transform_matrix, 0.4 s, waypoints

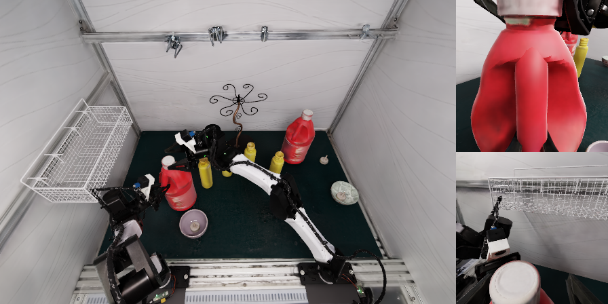R 331 268 296, -31 95 1, 95 31 2, 78. L 285 299 187, 72 -69 -7, -70 -72 -1, 15. Camera -134 61 880, 64 -1 -76, -2 -100 0
right matrix: -0.015 0.951 -0.310 0.331 -0.016 0.309 0.951 0.268 1.000 0.020 0.011 0.296; gripper: 0.078
left matrix: 0.044 -0.697 0.716 0.285 -0.061 -0.717 -0.694 0.299 0.997 -0.013 -0.074 0.187; gripper: 0.015

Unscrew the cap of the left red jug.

right matrix: 0.002 0.941 -0.339 0.327 -0.008 0.339 0.941 0.268 1.000 0.000 0.008 0.293
left matrix: 0.051 -0.682 0.729 0.288 -0.062 -0.731 -0.679 0.304 0.997 -0.011 -0.080 0.186; gripper: 0.000
